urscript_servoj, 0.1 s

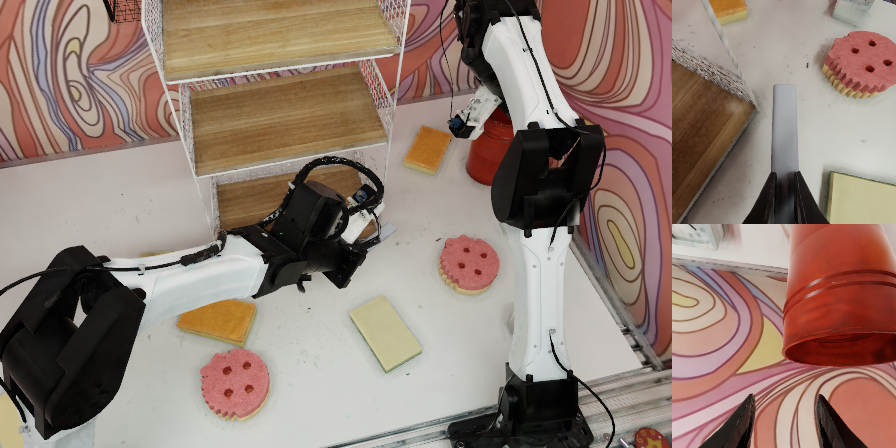R joints -7 135 143 -86 41 -109, 464 -470 214, 7 -67 -74, 99 13 -1, 43. L joints -53 116 79 -6 5 6, 313 -139 97, 35 -63 -69, -87 -49 0, 14. Camera -123 -9 789, 58 -12 -81, -22 -98 -1
servoj([-0.1186, 2.3479, 2.4877, -1.4983, 0.7086, -1.9049]) # right
rq_move(141) # right
servoj([-0.9263, 2.0293, 1.3711, -0.1067, 0.0958, 0.1007]) # left
rq_move(219) # left

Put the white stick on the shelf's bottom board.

servoj([-0.9813, 1.8694, 1.1717, 0.0104, -0.0810, -0.0569]) # left
rq_move(255) # left
